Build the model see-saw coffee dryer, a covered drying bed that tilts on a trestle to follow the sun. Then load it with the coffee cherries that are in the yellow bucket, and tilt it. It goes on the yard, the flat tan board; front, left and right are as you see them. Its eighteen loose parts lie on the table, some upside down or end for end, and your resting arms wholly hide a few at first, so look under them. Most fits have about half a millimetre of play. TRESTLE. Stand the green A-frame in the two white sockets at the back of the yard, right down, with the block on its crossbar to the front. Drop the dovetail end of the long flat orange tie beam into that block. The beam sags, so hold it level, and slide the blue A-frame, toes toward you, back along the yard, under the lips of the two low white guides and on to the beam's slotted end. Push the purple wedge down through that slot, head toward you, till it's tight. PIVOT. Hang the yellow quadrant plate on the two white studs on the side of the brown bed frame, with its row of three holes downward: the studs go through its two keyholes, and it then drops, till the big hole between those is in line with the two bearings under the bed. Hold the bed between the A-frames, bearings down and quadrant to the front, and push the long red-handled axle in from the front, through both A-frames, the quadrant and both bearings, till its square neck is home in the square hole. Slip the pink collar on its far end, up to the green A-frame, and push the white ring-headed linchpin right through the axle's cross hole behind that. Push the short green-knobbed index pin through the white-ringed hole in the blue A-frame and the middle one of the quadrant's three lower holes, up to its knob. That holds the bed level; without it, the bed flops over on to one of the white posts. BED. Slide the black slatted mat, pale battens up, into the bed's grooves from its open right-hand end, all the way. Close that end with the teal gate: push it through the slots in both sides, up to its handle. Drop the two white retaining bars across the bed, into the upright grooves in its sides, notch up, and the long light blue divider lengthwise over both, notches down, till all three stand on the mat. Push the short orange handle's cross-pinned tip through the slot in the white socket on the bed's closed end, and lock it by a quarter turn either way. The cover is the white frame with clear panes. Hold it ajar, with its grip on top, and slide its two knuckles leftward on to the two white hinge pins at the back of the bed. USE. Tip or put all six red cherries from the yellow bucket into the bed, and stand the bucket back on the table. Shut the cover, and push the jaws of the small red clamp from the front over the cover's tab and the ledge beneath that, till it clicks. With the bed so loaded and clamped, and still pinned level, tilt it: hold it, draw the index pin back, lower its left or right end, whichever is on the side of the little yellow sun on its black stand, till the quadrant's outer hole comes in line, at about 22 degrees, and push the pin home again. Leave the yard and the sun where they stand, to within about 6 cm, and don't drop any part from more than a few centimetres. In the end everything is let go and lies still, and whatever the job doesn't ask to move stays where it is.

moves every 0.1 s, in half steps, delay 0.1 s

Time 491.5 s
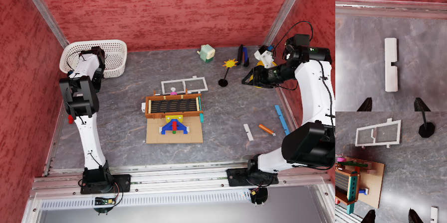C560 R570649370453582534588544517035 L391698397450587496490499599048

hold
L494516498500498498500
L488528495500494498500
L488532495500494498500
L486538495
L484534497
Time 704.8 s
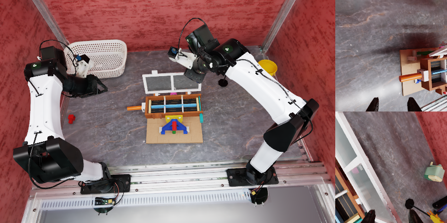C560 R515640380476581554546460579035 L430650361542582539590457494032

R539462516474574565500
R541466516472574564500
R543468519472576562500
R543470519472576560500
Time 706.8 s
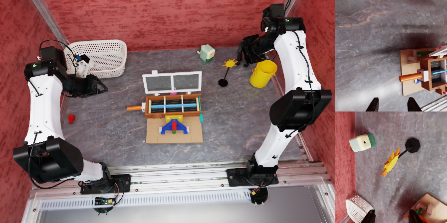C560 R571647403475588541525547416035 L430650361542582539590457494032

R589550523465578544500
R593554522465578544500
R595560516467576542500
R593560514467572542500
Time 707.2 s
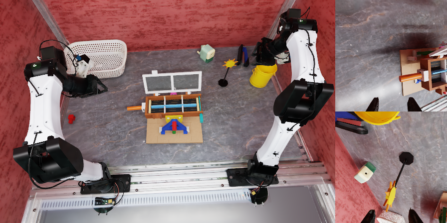C560 R585654406474589538486535407035 L430650361542582539590457494032

R584560509472564538500
R578558511474558537500
R562554506478548531500
R552548507482540527500
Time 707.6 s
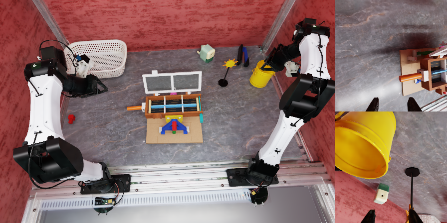C560 R604665407471589534447515417035 L430650361542582539590457494032

R536542506487530521500
R523536509491522517500
R511526511493514512500
R502518508495508510500
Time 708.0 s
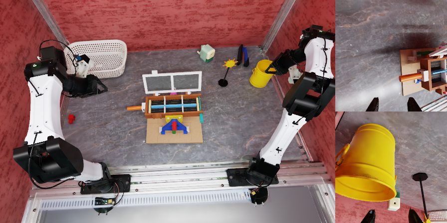C560 R611671407468589534434505425035 L430650361542582539590457494032

R498514506496506508500
R498510504496504506500
R498510504496502506500
R498512502496502506500
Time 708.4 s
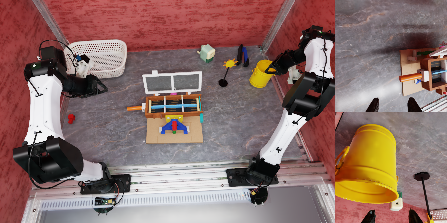C560 R611672408467588534432504426035 L430650361542582539590457494032

R498510502
R498506498
hold
hold
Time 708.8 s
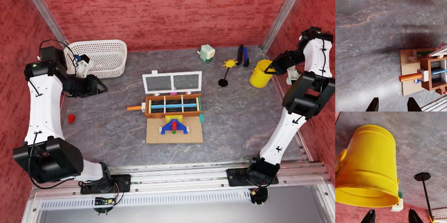C560 R611673409466588534432502427035 L430650361542582539590457494032

hold
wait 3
R492512504498500498500
R484522507
R482526507
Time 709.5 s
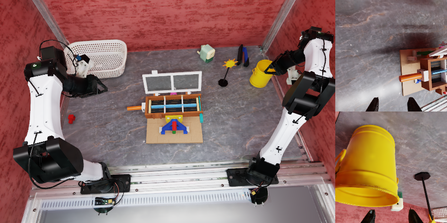C560 R611673409466588533431501427035 L430650361542582539590457494032

R482532507
R483526509
R487524509
R490522507
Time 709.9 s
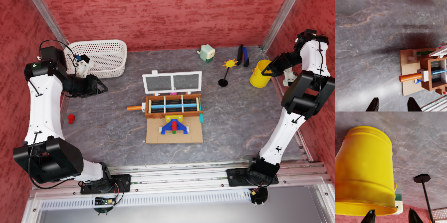C560 R609677409465588532431499428035 L430650361542582539590457494032

R490522507
R492518506
R492516506
R492518504
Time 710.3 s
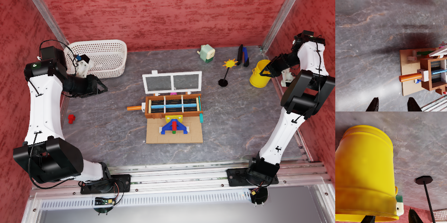C560 R608679410465588533431500428035 L430650361542582539590457494032

R492516502
R492516500
R494512498
R496510498
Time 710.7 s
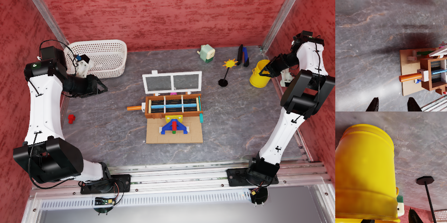C560 R608680411465588533431500428035 L430650361542582539590457494032

R498506498
R500502500
hold
hold
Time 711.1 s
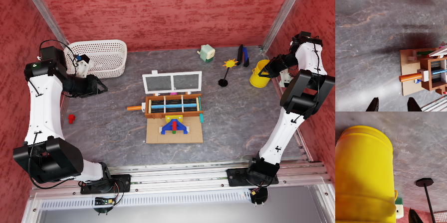C560 R607681411466588532431500428035 L430650361542582539590457494032

R500500500498500498464
R500500498498500498464
R500500500498500498485
R500500498498500500495
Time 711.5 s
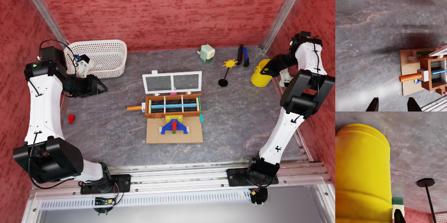C560 R608681411467588533431501428005 L430650361542582539590457494032

R498500498500498500495
R498500498500498500495
hold
hold
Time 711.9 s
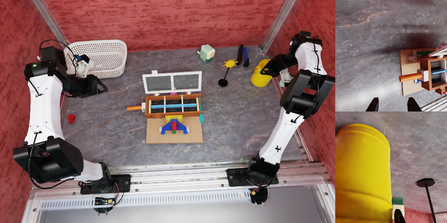C560 R608681411467588533431501428005 L430650361542582539590457494032

hold
hold
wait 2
R500492500
R500486500
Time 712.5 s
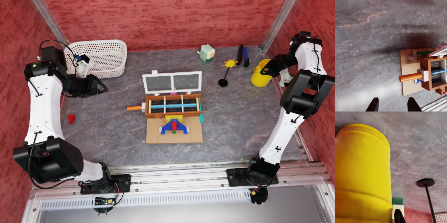C560 R608681411467588533431501428005 L430650361542582539590457494032

R500478500
R502474506
R503466512506500498495
R503464512506500496495
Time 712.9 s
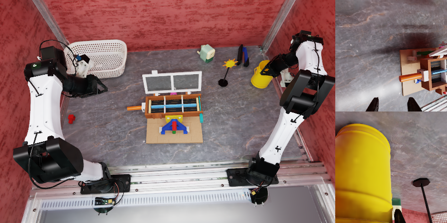C560 R607680409466589529431498427005 L430650361542582539590457494032

R498456504506498496495
R492448496504494494495
R479434479505488490495
R470418466507482484495
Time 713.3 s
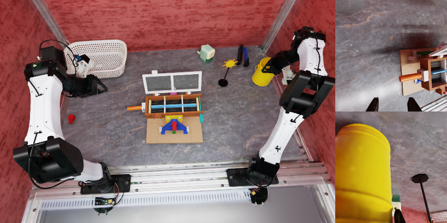C560 R606675409467590529432499426005 L430650361542582539590457494032

R457404447509474481495
R450382435513468479495
R445376421515462477495
R443388412511458477495
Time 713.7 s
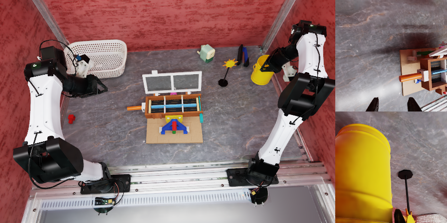C560 R599665402471592525443504418005 L430650361542582539590457494032

R442404404511452477495
R440412402511448477495
R445418415520446475495
R450416431527444476495
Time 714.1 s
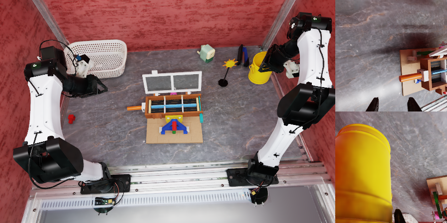C560 R588651388474594521465511407005 L430650361542582539590457494032

R455424445531446478495
R461434456531448478495
R462442460531448480495
R460444460533448480495
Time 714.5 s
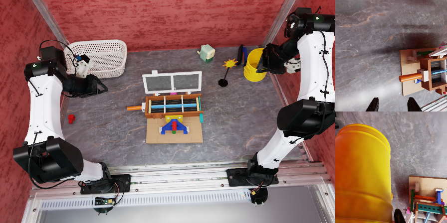C560 R580641379476594525493524403005 L430650361542582539590457494032

R454442457535442480495
R451440453539436480495
R445442451541426478495
R443446447543422479495
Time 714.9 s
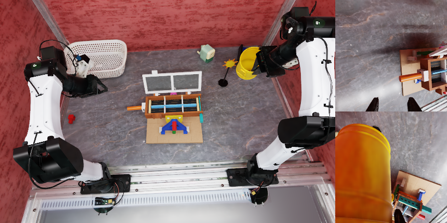C560 R571635371476593529523535409005 L430650361542582539590457494032

R441452448543418479495
R443454453543416481495
R444460459543414483495
R444466461541412482495
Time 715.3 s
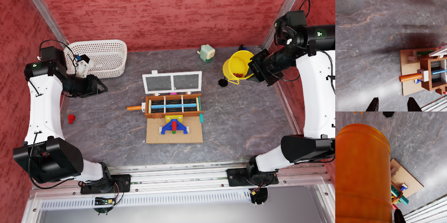C560 R562629361472590532560543433005 L430650361542582539590457494033

R461472478533436488495
R476476493526462496495
R490478505520482501495
R492478508518490505495
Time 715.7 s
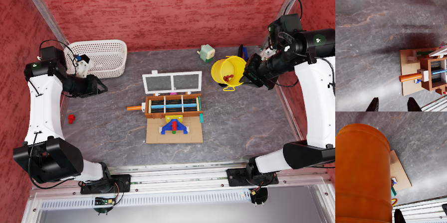C560 R556628356469590531580542458005 L430650361542582539590457494033

R493476510518494507495
R493476510518496507495
R493478510516498507495
R495482510512500505495
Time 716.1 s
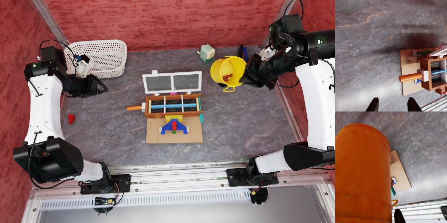C560 R556627356468589533582544462005 L430650361542582539590457494033

R495490510506500504495
R498498508
R500500506
hold
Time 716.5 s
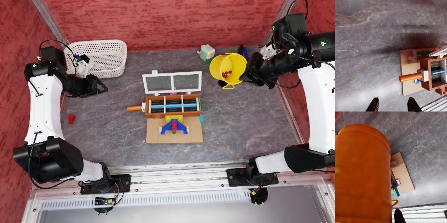C560 R555625357466587536581547464005 L430650361542582539590457494033

hold
hold
R483500487506476494495
R463498474515450489495
R450498463521428483495
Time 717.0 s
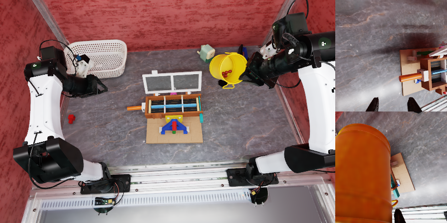C560 R555625357465586536583547468005 L430650361542582539590457494033

R441498454525416481495
R443498453527412484495
R447502455527412484495
R446506459527410484495
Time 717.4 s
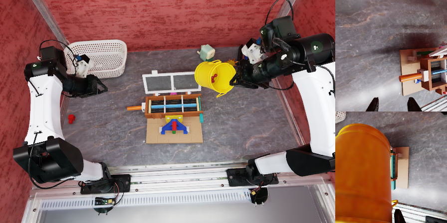C560 R546625351459586530591541508005 L430650361542582539590457494033

R446510461527410484495
R442508470531410486495
R437508482533412488495
R428506502539414490495
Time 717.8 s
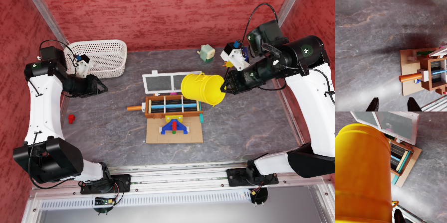C560 R537626346454586523581529552005 L430650361542582539590457494033

R419504519545418493495
R410500533550420497495
R406496536556422499495
R399496540560424502495
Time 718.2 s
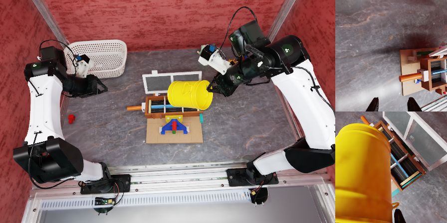C560 R526627348449583521553512584005 L430650361542582539590457494033

R393498542562426502495
R387502545564430500495
R385504549564434500495
R389508550564440500495
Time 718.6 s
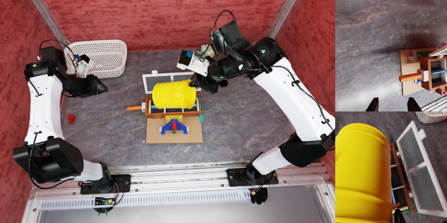C560 R510628353440577523519485597005 L430650361542582539590457494033

R395510550564448502495
R403514544560456502495
R407516541556462501495
R420520537550470501495
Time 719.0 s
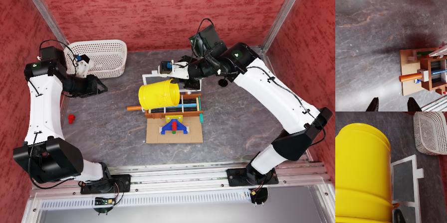C560 R495631359433570526492459591005 L430650361542582539590457494033

R432524534542478502495
R448528527534484502495
R459526524526490504495
R467528518520494503495
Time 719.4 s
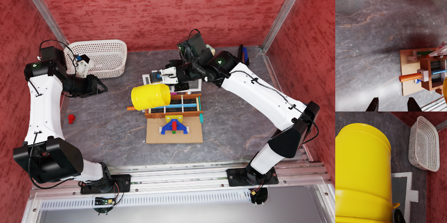C560 R487636362430566529481444581005 L430650361542582539590457494033

R473530514516496503495
R479522511510498503495
R486510507508500502495
R488498505506502502495
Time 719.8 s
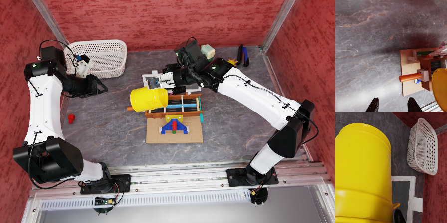C560 R484641364429563531478439576005 L430650361542582539590457494033

R490498503
R492502502
R492502500
R494504500
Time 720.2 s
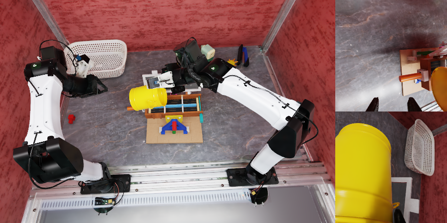C560 R483640364428562532479437574005 L430650361542582539590457494033

R496504502
R500506502
R500506502
hold
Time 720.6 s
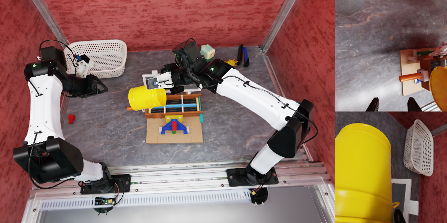C560 R483640364428562533479436574005 L430650361542582539590457494033

hold
hold
hold
hold
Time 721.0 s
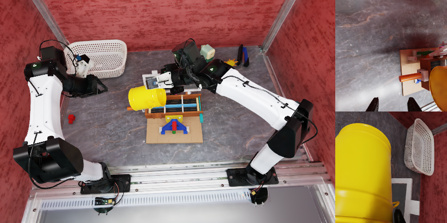C560 R483641365429562533479437575005 L430650361542582539590457494033

R504500500500496508495
R508502502501494514495
R514506501501494524495
R518492499504494534495
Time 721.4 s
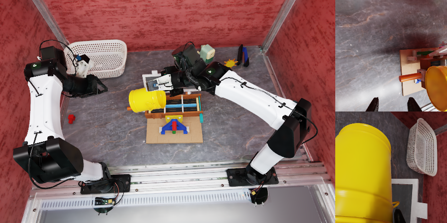C560 R482646365428562531479438575005 L430650361542582539590457494033

R520480495506496540495
R520484495506496540495
R514486497506496538495
R512488497506496536495
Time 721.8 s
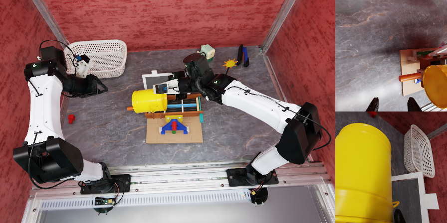C560 R486650365419550531489436576005 L430650361542582539590457494033

R510484497506496534495
R510482497506496530495
R510478497506496526495
R510476497507496522495
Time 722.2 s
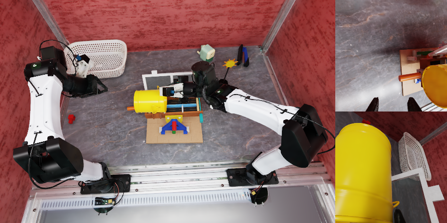C560 R487652365413539531498435576005 L430650361542582539590457494033

R510472497505496520495
R510472497505496520495
R510470497505498520495
R510470497507498518495
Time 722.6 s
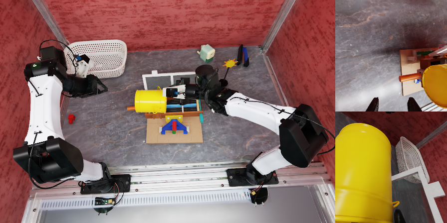C560 R488654365410531531503435576005 L430650361542582539590457494033

R508468496507498518495
R510470497505498516495
R510470497505498516495
R510470497505498516495
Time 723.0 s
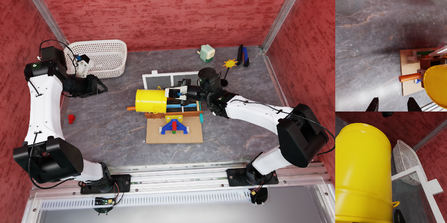C560 R489654365408526531507435576005 L430650361542582539590457494033

R510470497505498516495
R510472497505498516495
R512472497505498518495
R512472499505498518495
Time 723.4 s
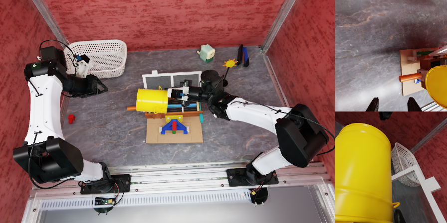C560 R490654365407521531510436576005 L430650361542582539590457494033

R512472499507498520495
R510472501507498520495
R510476501505498520495
R510478503505498520495
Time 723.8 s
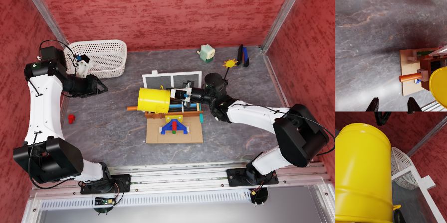C560 R492653364406514531515436576005 L430650361542582539590457494033

R512482503505498520495
R514484503505500522495
R512484503505500522495
R512482505505500520495
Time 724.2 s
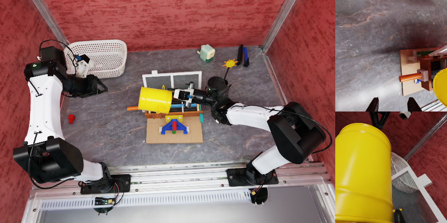C560 R493654364405507530520438576005 L430650361542582539590457494033

R510478505505500518495
R510478505505500514495
R508480502505500510495
R506484502504500508495
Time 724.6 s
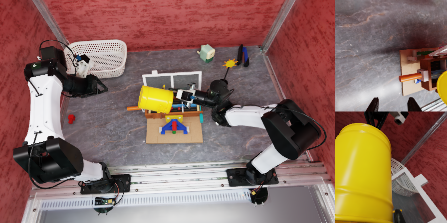C560 R494653364405500530524439575005 L430650361542582539590457494033

R506490504
R506494506
R506496506
R504498504
